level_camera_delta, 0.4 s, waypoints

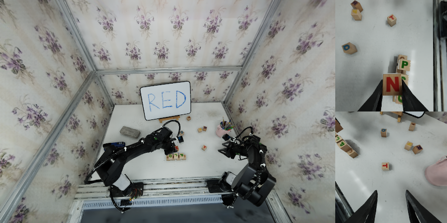R 363 790 361, -53 70 47, 67 1 74, 51. L 49 807 361, 60 79 12, 22 -2 -98, 29. Camera 910, 0 76 66, 100 0 0

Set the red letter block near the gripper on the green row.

R500500500500500500501 L485490473502520488471
